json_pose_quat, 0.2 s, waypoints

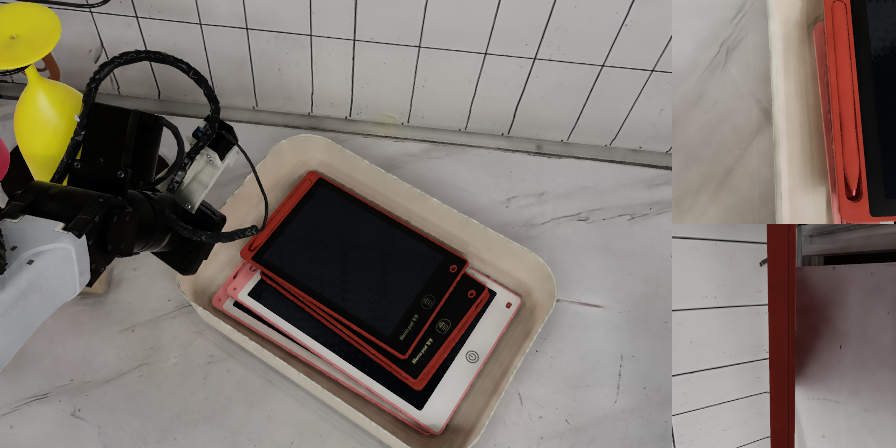R 538 -448 104, 85 -16 -50, -50 0 -86, 5. L 542 209 77, 50 -28 -82, -48 -88 1, 3. Camera 160 24 766, 50 6 -86, 13 -99 1
{"right": {"position": [0.538, -0.448, 0.104], "rotation": [0.304, -0.583, 0.639, -0.400], "gripper": 0.005}, "left": {"position": [0.542, 0.209, 0.077], "rotation": [0.078, 0.924, -0.236, 0.291], "gripper": 0.003}}

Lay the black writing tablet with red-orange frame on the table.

{"right": {"position": [0.536, -0.447, 0.103], "rotation": [0.302, -0.585, 0.641, -0.395], "gripper": 0.000}, "left": {"gripper": 0.000}}
